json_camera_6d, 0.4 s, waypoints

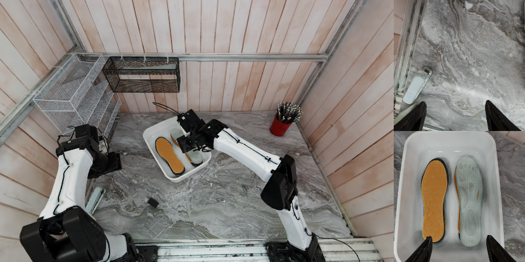R -39 49 773, -31 16 94, 84 -41 35, 68. L -350 155 702, -8 44 89, 94 -27 22, 73. Camera 801, 0 -63 -77
{"right": {"position": [-0.039, 0.049, 0.773], "rotation": [-0.437, -0.899, 0.010, 0.844, -0.406, 0.350], "gripper": 0.068}, "left": {"position": [-0.350, 0.155, 0.702], "rotation": [-0.344, -0.855, 0.388, 0.935, -0.275, 0.223], "gripper": 0.073}}

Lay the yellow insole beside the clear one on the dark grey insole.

{"right": {"position": [-0.041, 0.050, 0.773], "rotation": [-0.441, -0.898, 0.010, 0.842, -0.409, 0.352], "gripper": 0.068}, "left": {"position": [-0.350, 0.155, 0.703], "rotation": [-0.344, -0.855, 0.388, 0.935, -0.275, 0.223], "gripper": 0.073}}
